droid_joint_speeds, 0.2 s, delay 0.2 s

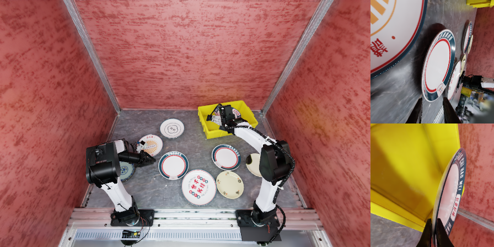R joints 20 109 86 -24 25 -61, 503 -202 161, 72 -20 -66, 63 -22 75, 5. L joints 17 105 54 -54 56 19, 275 240 59, 9 -84 -54, 3 -54 84, 27. Camera -121 59 889, 64 -1 -77, 0 -100 1

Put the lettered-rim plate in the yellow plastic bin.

[-0.01, -0.01, -0.01, 0.00, -0.02, 0.00, 1.00, 0.00, -0.01, -0.01, 0.01, -0.01, 0.00, 0.70]
